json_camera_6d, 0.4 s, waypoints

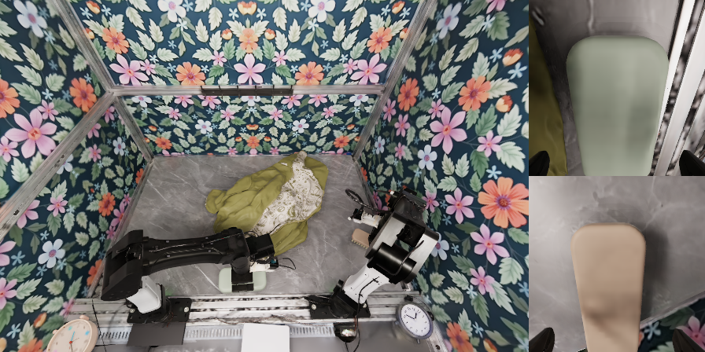R 436 236 838, -2 63 77, 57 -63 53, 89. L -70 335 742, 2 64 77, 8 76 -64, 92. Camera 857, 0 -64 -77
{"right": {"position": [0.436, 0.236, 0.838], "rotation": [-0.824, -0.446, 0.349, 0.566, -0.631, 0.530], "gripper": 0.089}, "left": {"position": [-0.070, 0.335, 0.742], "rotation": [0.997, -0.072, 0.040, 0.081, 0.763, -0.641], "gripper": 0.092}}

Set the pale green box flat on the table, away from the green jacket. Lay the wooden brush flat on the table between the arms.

{"right": {"position": [0.437, 0.240, 0.838], "rotation": [-0.847, -0.411, 0.336, 0.531, -0.642, 0.554], "gripper": 0.088}, "left": {"position": [-0.077, 0.337, 0.744], "rotation": [0.996, -0.056, 0.067, 0.086, 0.766, -0.637], "gripper": 0.092}}
